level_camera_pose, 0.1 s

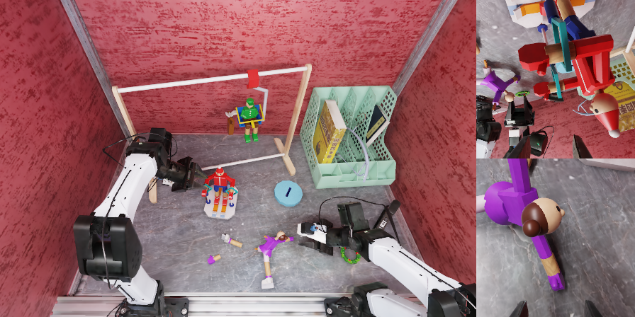R 234 812 327, -69 68 27, 17 -22 96, 41. L -100 671 449, 70 70 14, 8 -28 96, 34. Camera 890, 1 77 63, 100 -2 0
R558703332431568527517478596041 L475668362570570514508472596034

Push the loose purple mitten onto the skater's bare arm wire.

R555703331416551521500462593042
